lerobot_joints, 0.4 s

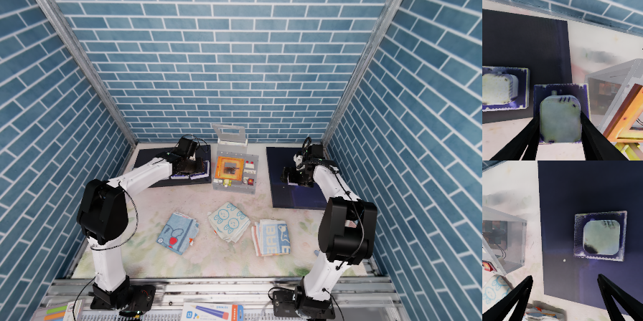R joints -7 108 83 -42 -16 -1, 444 -309 105, 40 24 -88, 1 -97 -26, 93. L joints -21 119 94 -32 -6 -29, 497 126 106, 55 -11 -83, 10 -97 20, 51. Camera -30 -91 800, 64 1 -77, 3 -100 1
{"right_j1.pos": -6.6, "right_j2.pos": 108.0, "right_j3.pos": 83.1, "right_j4.pos": -41.9, "right_j5.pos": -16.4, "right_j6.pos": -0.9, "right_grip.pos": 99, "left_j1.pos": -21.5, "left_j2.pos": 118.6, "left_j3.pos": 93.8, "left_j4.pos": -31.5, "left_j5.pos": -5.5, "left_j6.pos": -29.0, "left_grip.pos": 55}

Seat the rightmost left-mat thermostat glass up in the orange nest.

{"right_j1.pos": -7.5, "right_j2.pos": 102.9, "right_j3.pos": 84.8, "right_j4.pos": -41.7, "right_j5.pos": -23.6, "right_j6.pos": 1.8, "right_grip.pos": 100, "left_j1.pos": -19.7, "left_j2.pos": 111.0, "left_j3.pos": 87.5, "left_j4.pos": -25.4, "left_j5.pos": 0.9, "left_j6.pos": -31.1, "left_grip.pos": 11}
